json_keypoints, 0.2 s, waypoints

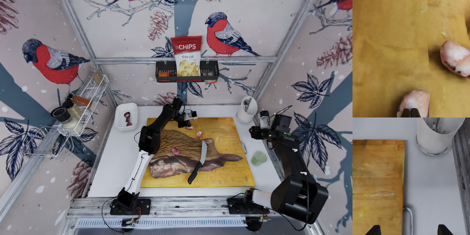R 344 -393 197, 70 0 -72, -1 -100 0, 53. L 487 -29 64, 2 -67 -74, -100 -1 -2, 0. Camera -126 62 876, 65 0 -76, -1 -100 -1
{"right": {"points": [260.8, -392.2, 283.0, 344.7, -355.9, 197.0, 344.1, -429.3, 196.8]}, "left": {"points": [484.9, 51.0, 152.5, 476.9, -29.5, 63.4, 496.9, -29.4, 63.7]}}

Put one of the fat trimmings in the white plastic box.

{"right": {"points": [260.6, -392.2, 283.0, 344.5, -355.8, 197.1, 343.9, -429.3, 196.8]}, "left": {"points": [476.1, 45.2, 158.9, 455.4, -29.8, 62.6, 516.1, -23.3, 63.8]}}
